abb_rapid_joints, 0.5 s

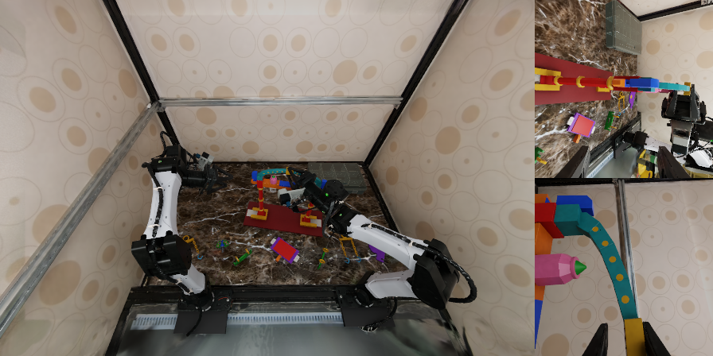R joints 40 77 52 29 0 -88, 353 -27 358, 78 62 7, -3 -9 100, 25. L joints 11 92 101 -82 60 -8, 332 213 341, 28 -83 -48, -3 -51 86, 53. Camera -126 71 897, 65 -2 -76, -2 -100 0
T_ROB_R: MoveAbsJ [39.7,77.4,52.4,29.2,0.1,-87.5], vmax, fine, tool0;
T_ROB_R: g_MoveTo 25.3;
T_ROB_L: MoveAbsJ [11.1,91.7,101.2,-82.2,60.4,-7.6], vmax, fine, tool0;
T_ROB_L: g_MoveTo 53.0;

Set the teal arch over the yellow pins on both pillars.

T_ROB_R: MoveAbsJ [39.7,73.9,50.1,27.2,0.0,-87.6], vmax, fine, tool0;
T_ROB_R: g_MoveTo 25.5;
T_ROB_L: MoveAbsJ [5.7,87.5,81.4,-79.0,25.6,-6.1], vmax, fine, tool0;
T_ROB_L: g_MoveTo 43.5;
